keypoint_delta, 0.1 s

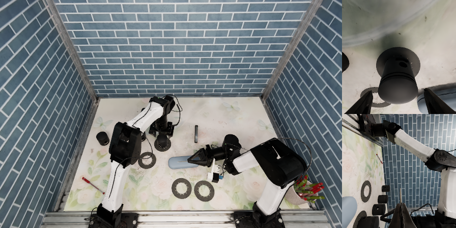R 84 732 343, -97 1 -23, -1 -100 1, 2. L -50 811 520, 0 100 -2, 99 0 -14, 73. Camera 889, 0 77 64, 100 0 0

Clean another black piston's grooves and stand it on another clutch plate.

R500500500500496500500505500 L492480502501500482500500518
